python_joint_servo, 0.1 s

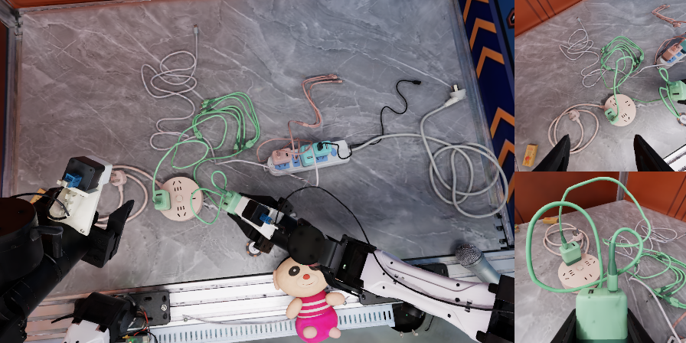R joints 63 83 23 39 8 3, 192 32 122, 54 77 -34, 82 -57 2, 39. L joints -21 50 67 -66 1 11, 209 220 275, 61 -25 -75, -49 -86 -11, 59. Camera 139 5 768, 18 -2 -98, -9 -100 0
right.servo_j([1.106, 1.446, 0.402, 0.681, 0.140, 0.045])
right.gripper.move(0.039)
left.servo_j([-0.361, 0.873, 1.178, -1.160, 0.025, 0.195])
left.gripper.move(0.059)

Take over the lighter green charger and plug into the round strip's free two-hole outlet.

right.servo_j([0.993, 1.519, 0.387, 0.941, -0.204, -0.145])
right.gripper.move(0.000)
left.servo_j([-0.522, 0.984, 1.282, -1.275, 0.022, -0.149])
left.gripper.move(0.044)
